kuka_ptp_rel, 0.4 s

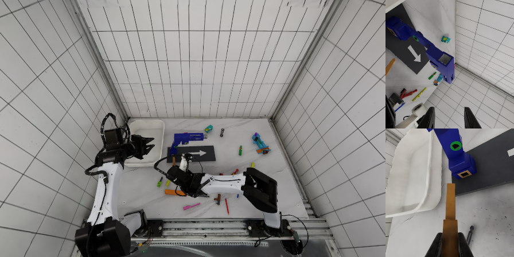R joints 70 115 76 -4 33 72, 261 154 116, 72 39 -57, -1 -81 -58, 15. L joints 14 65 61 -38 45 -78, 317 256 278, 65 -58 -49, 58 -3 82, 26. Camera -120 61 893, 65 0 -76, 0 -100 0

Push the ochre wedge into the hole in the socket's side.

R: PTP_REL {A1 1.54, A2 11.33, A3 11.17, A4 -8.84, A5 8.28, A6 -6.19}
R: GRIP(0.0)
L: PTP_REL {A1 0.09, A2 -0.02, A3 -0.06, A4 -0.04, A5 0.20, A6 0.45}
L: GRIP(26.6)
